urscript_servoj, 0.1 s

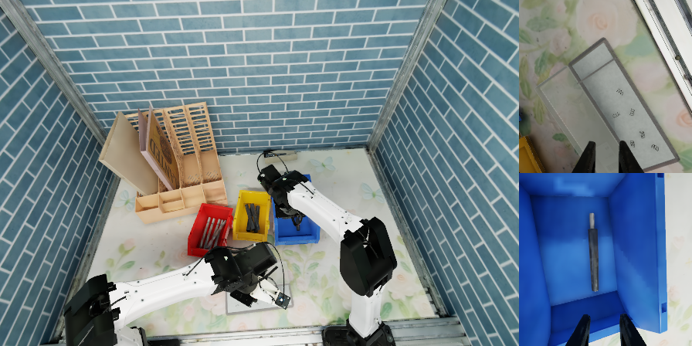R joints 30 110 93 -67 25 33, 364 -169 126, 28 -31 -91, -11 -95 29, 24. L joints -65 96 69 -47 5 56, 137 -30 97, 4 -30 -95, -85 50 -19, 18. Camera -61 -36 888, 62 -2 -79, -6 -100 -2
servoj([0.5268, 1.9170, 1.6246, -1.1777, 0.4319, 0.5756]) # right
rq_move(186) # right
servoj([-1.1354, 1.6701, 1.2097, -0.8125, 0.0878, 0.9697]) # left
rq_move(202) # left

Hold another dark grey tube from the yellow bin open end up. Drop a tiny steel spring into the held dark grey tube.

servoj([0.5712, 1.9392, 1.8133, -1.3574, 0.3947, 0.6571]) # right
servoj([-1.1611, 1.7513, 1.2831, -0.9056, 0.0590, 1.0018]) # left
rq_move(201) # left
